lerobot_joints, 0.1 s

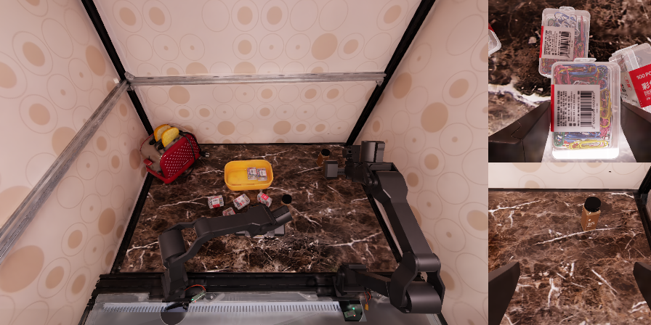R joints -1 70 74 -45 0 -1, 350 -312 285, 76 -2 -65, -1 -100 1, 86. L joints -65 104 74 -51 -18 -63, 197 -1 72, 34 0 -94, -2 -100 0, 45. Camera -124 55 876, 64 0 -77, -1 -100 -1
{"right_j1.pos": -0.9, "right_j2.pos": 69.8, "right_j3.pos": 74.4, "right_j4.pos": -45.4, "right_j5.pos": 0.5, "right_j6.pos": -0.9, "right_grip.pos": 100, "left_j1.pos": -65.4, "left_j2.pos": 103.7, "left_j3.pos": 73.8, "left_j4.pos": -51.4, "left_j5.pos": -17.7, "left_j6.pos": -62.6, "left_grip.pos": 53}

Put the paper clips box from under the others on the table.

{"right_j1.pos": -0.9, "right_j2.pos": 69.8, "right_j3.pos": 74.4, "right_j4.pos": -45.4, "right_j5.pos": 0.5, "right_j6.pos": -0.9, "right_grip.pos": 100, "left_j1.pos": -68.9, "left_j2.pos": 100.6, "left_j3.pos": 68.5, "left_j4.pos": -50.5, "left_j5.pos": -18.3, "left_j6.pos": -66.1, "left_grip.pos": 38}
